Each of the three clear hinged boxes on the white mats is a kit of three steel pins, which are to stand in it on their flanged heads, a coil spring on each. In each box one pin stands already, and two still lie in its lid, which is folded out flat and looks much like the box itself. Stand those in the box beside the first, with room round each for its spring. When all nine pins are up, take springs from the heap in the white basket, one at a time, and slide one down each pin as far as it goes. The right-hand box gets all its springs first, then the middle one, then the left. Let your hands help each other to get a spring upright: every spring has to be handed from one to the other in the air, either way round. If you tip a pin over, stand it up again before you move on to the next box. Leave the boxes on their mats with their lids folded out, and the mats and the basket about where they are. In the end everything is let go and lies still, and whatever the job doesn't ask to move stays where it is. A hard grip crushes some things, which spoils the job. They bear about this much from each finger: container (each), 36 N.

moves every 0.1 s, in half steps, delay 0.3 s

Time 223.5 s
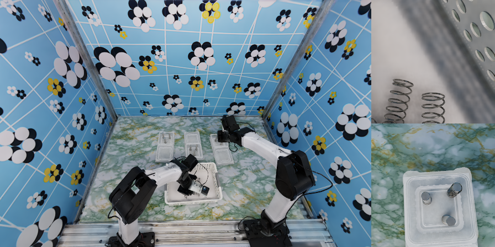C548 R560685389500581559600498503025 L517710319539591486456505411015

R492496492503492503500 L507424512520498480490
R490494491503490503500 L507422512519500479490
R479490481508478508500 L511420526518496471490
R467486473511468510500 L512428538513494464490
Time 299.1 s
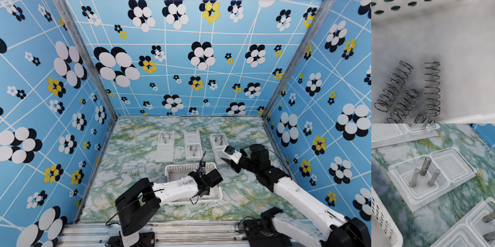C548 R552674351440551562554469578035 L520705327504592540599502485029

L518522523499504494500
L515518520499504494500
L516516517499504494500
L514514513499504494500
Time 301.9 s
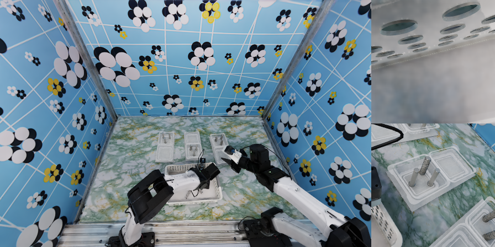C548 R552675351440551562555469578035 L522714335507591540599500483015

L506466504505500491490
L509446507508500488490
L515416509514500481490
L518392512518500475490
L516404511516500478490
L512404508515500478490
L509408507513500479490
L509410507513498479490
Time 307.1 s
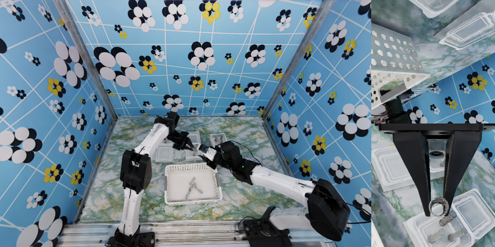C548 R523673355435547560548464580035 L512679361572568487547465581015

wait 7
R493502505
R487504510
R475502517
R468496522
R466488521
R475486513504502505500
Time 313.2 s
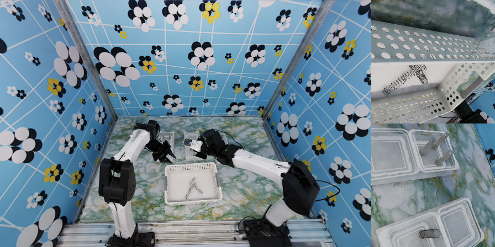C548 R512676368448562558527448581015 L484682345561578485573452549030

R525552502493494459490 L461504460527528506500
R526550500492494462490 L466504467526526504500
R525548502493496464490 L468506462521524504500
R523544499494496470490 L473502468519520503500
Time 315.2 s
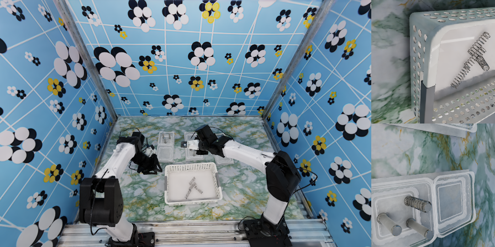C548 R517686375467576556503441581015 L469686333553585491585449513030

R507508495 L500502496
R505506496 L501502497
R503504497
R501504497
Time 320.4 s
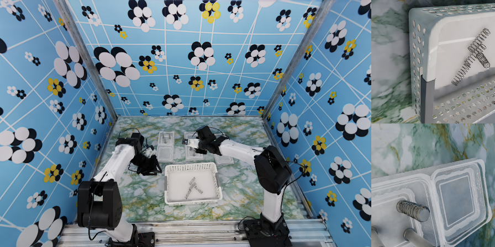C548 R519696383469577556521448583015 L469685332553585492585448512030

R505502511481548537490
R504504509481548537490
R507504510479548537490
R507504510479548537490
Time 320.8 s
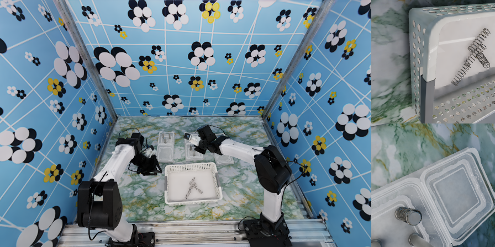C548 R520696384469577556542458580015 L469685332553585492585448512030

R507506510479548537490
R507508510478548536490
R506508508478548536490
R506510508481544532490
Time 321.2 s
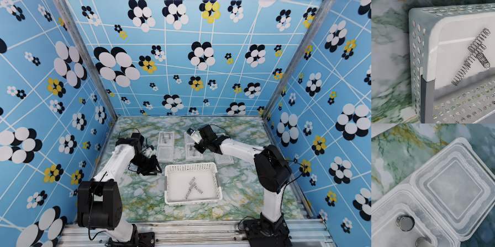C548 R521696385469577556567476570015 L469685332553585492585448512030

R506512508483538527490
R504516505488526518490
R502520504491518510490
R501518502494510507490
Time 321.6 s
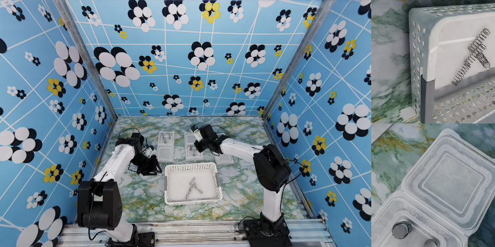C548 R522697386469578555581491558015 L469685332553585492585448512030

R501520502495508504490
R502518504496506502490
R502520504
R502522504
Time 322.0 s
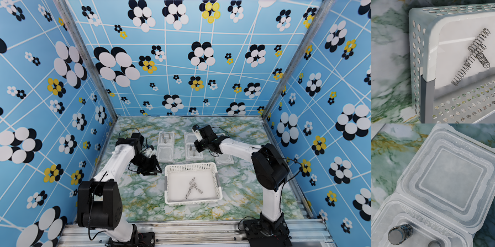C548 R522700386469579554585498552015 L469685332553585492585448512030

R502520504
R502518504498504501490
R503522503
R504526500
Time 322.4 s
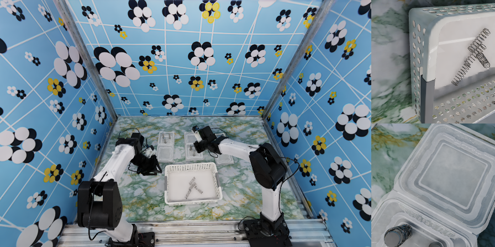C548 R522703386470579553585498552015 L469685332553585492585448512030

R505524502497504499490
R505518502
R506514499
R504510500
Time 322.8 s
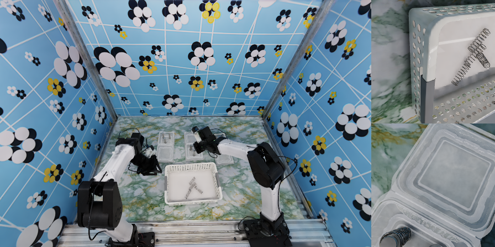C548 R522705386470580552585498552015 L469685332553585492585448512030

R504506500
R504506500
R504506500
R504508500
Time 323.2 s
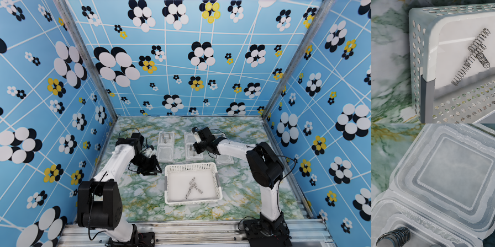C548 R522706386470580552585498552015 L469685332553585492585448512030

R506508499
R506508498
R506508498
R505508496
R503506497
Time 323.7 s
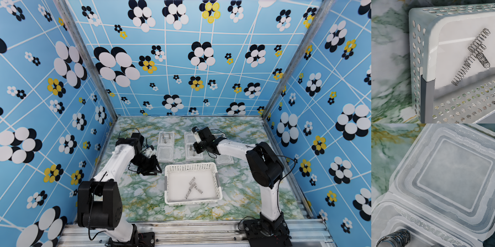C548 R521706387470580552586499551015 L469685332553585492585448512030

R503506497
R501504497
hold
hold
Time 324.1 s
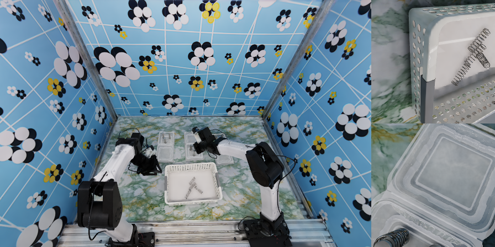C548 R522707387470580552586499551015 L469685332553585492585448512030

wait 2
R500500500500500500514 L504502500502506499500
R500498500 L509502500504510498500
R500498500500500500509 L517506499509524496500
R499496503 L525510498515534495500
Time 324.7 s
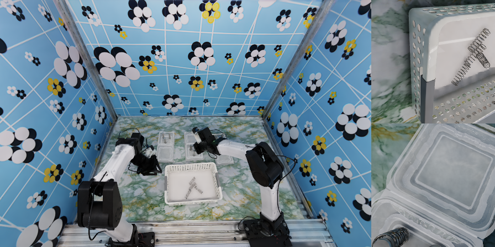C548 R522707386471580552586499551016 L469685332553585492585448512030

R499478503503500503500 L532516499519544494500
R497462503507500506500 L537520499520550491500
R497432503513500510500 L534522498518550492500
R495402504518500512500 L532522499518548492500
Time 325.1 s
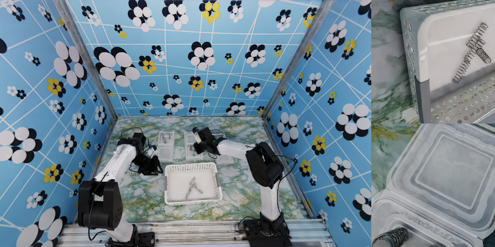C548 R522707386471580552586499551026 L472685331552585491585447498030

R492388508522500515500 L529518501516540491500
R495372504525494518500 L531516502518540490500
R503372497526490519500 L533520501518544490500
R514392477526476519500 L539520500519550489500
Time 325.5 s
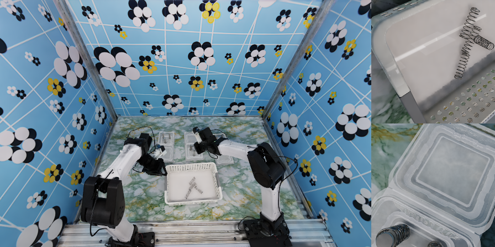C548 R522701386469578554586499551026 L477687331551585487581447475030

R524406464526466519500 L539522500520552491500
R529424451525454518500 L540520502522554490500
R524430444527446517500 L539516505524554490500
R518430440528440519509 L536516508526554489500
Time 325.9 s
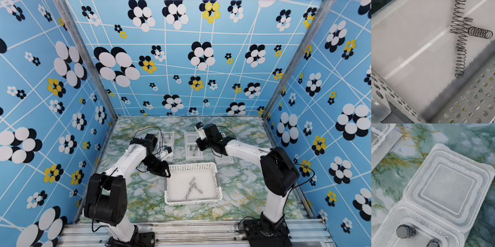C548 R526690383461571559584501555026 L482690330550585482572448454030

R514428437529438518509 L537514510526554489500
R513430435530438520505 L537516510526554489500
R514432431529438518500 L537516510526554491500
R512438432529440518500 L537516510526554491500
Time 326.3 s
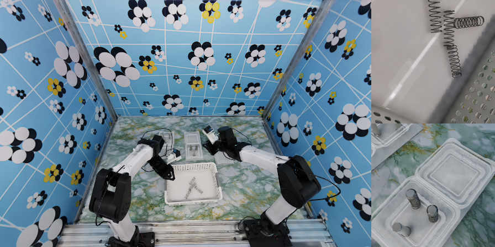C548 R534686375445564553570502571034 L488692329549584478555451433030

R512442432527442517500 L535516511526554491500
R509448435523446514500 L536518513526554491500
R509454435521448513500 L535518511526554491500
R507462436517454510500 L536520508525556492500
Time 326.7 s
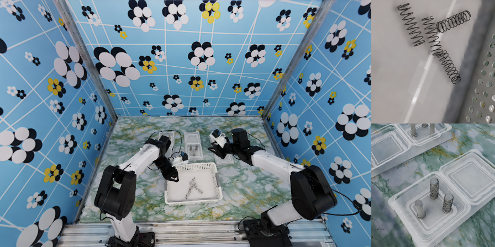C548 R538681368431556545555500584034 L493694329546585475536456418030

R508468438513458510500 L536518508525556492500
R504472444510464509500 L537520510525554492500
R504474453508470509500 L536520508525554492500
R500476459508476508500 L536520508525554492500
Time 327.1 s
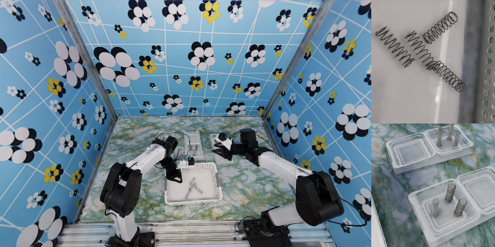C548 R542677362420549534536494593034 L500696329542587473508466406030

R500474465508480508500 L536520508525554492500
R497476468505484507500 L538520507525554492500
R499476472505486507500 L538520507525554492500
R498478475504488505500 L536520508525554492500
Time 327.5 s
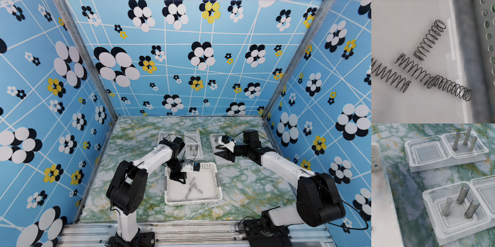C548 R543676358416547528528493596034 L506698328538588472483477404030

R499476477504488505500 L533520510521548493500
R499476478504490505500 L526516510517540493500
R498474481504490505500 L524516509515534494500
R498474481505492507500 L520514506513532494500
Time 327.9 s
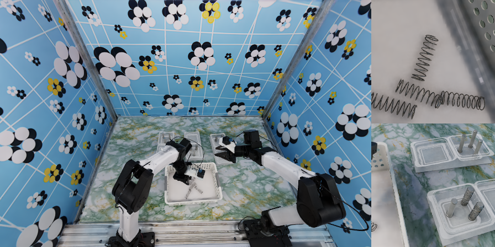C548 R543676357415547526525492596034 L511700328535590473461487409030

R497472482505492507500 L522514506513530494500
R496476486504494505500 L520514506511526495500
R498486490502496504500 L520514506509524496500
R498496496 L518514507508522499500
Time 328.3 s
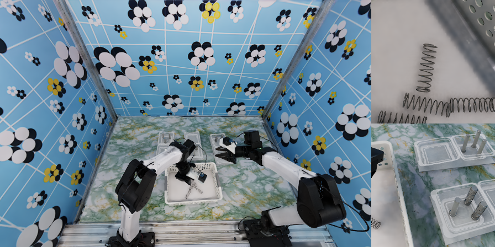C548 R543676356415546524524492597034 L514701328533591474447495416030

L517512508506516498500
L511510506504512498500
L507508506502506499500
L507508506
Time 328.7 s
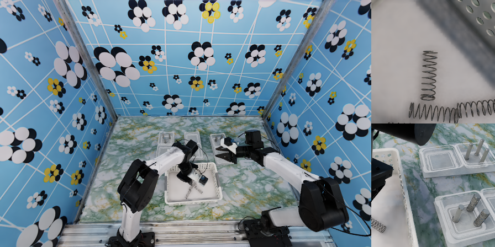C548 R543673354413544523521491597034 L516702327531592475438500421030

L507508506
L506508504
L506508504
L505504502
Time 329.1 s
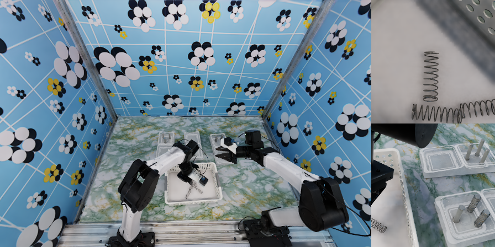C548 R543673354413544523521492597034 L516702328531592475437501423030

L504502500
hold
hold
hold
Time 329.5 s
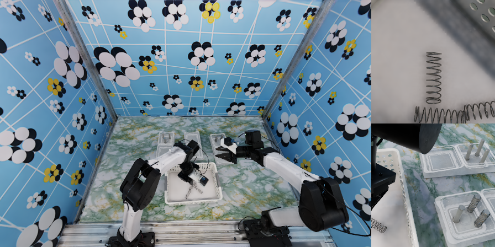C548 R543673354413544523521492597034 L517703328531592475436501424030

hold
L508508492
L515518485
L519532479
L516542476
L511544480494496502500
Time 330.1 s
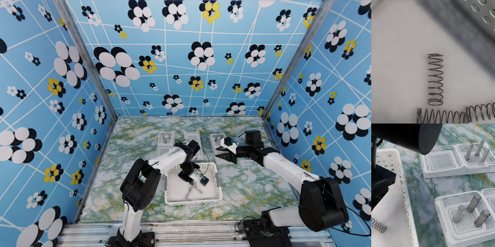C548 R543673354413544523521491597034 L518703328531592476435502424030

L507538486496496502500
L505532491496496502500
L500528491496496502500
L500528491496496502500
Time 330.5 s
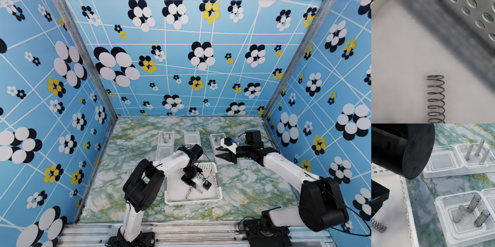C548 R543673354413544523521491597034 L521708325531592475433502425030

L497526488496496502500
L497524488494496502500
L497522488494496502500
L496520491494496502500
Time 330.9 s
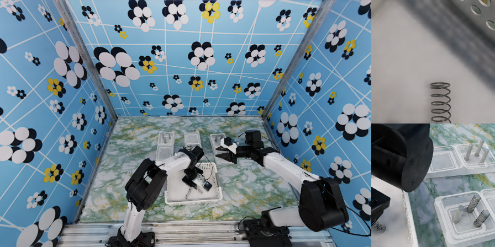C548 R543673354413544523521491597034 L522711325531592476433503425030

L495518489494496502500
L494514487494496502500
L494512487494496502500
L493512488494496502500
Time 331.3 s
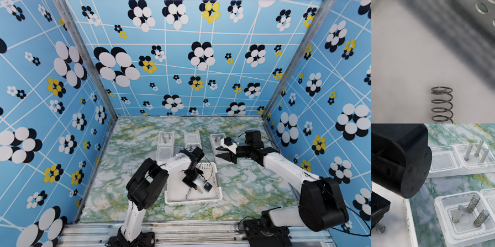C548 R543673354413544523521491597034 L523713325531592476434503425030

L493510488494496502500
L493510488494496502500
L493506490494496502500
L498502494
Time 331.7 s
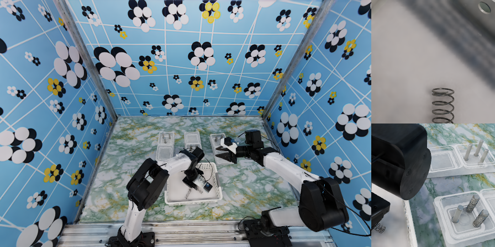C548 R543673354413544523521491597034 L523713325531592476434503425030

hold
hold
L501500497499500498470
L501500497499500498470
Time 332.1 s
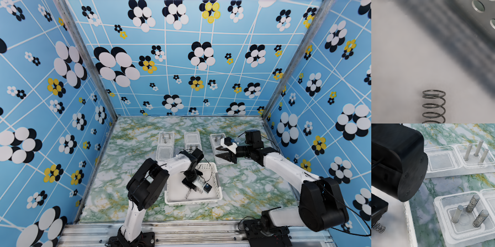C548 R543673354413544523521491597034 L522714324531592475435501424030

L502500499500500500486
L500500500500500500486
L500500500500500500486
L501492502502500499490
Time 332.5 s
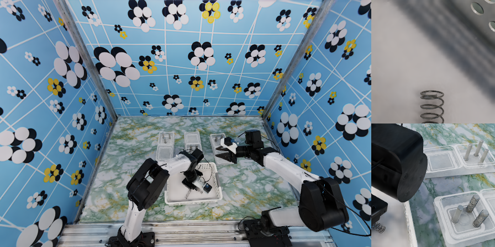C548 R543673354413544523521491597034 L522714324531591474435500424015

L502484504506500498490
L506466508510500493490
L507444512515502489490
L512416517521502484490
L515394520526502480490
L512408517523502482490
L508410514523500482490
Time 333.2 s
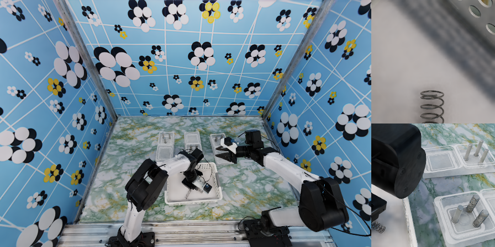C548 R543673354413544523521491597034 L522712324533591476435503424015

L506410513522500480490
L506412513520500480490
L506414524519494472490
L507422532514490466490
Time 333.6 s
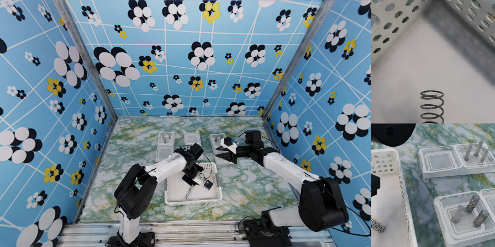C548 R543673354413544523521491597034 L524698326542590486436518425015

L502438545506484458490
L500446556503480451490
L503452558499478446490
L509450557500478444490
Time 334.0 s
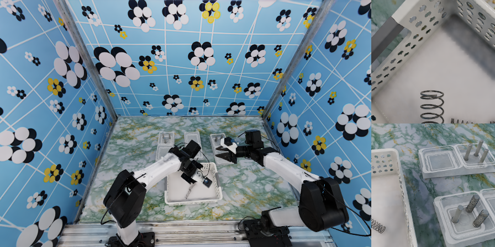C548 R543673354413544523521491597034 L524689327551586491441528425015

L514442557501478441490
L515436559502478440490
L514432562503478437490
L513430564503478437490
